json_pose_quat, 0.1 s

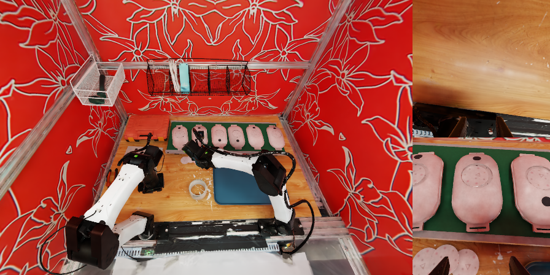R 372 55 109, 77 0 -64, 2 -100 2, 58. L 146 265 119, 0 0 -100, 18 -98 0, 31. Camera -150 61 856, 63 -4 -78, -3 -100 2
{"right": {"position": [0.372, 0.055, 0.109], "rotation": [0.006, 0.904, 0.013, 0.427], "gripper": 0.058}, "left": {"position": [0.146, 0.265, 0.119], "rotation": [0.002, 0.996, 0.089, -0.002], "gripper": 0.031}}

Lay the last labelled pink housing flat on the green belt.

{"right": {"position": [0.371, 0.058, 0.122], "rotation": [-0.005, 0.898, 0.012, 0.439]}, "left": {"gripper": 0.030}}
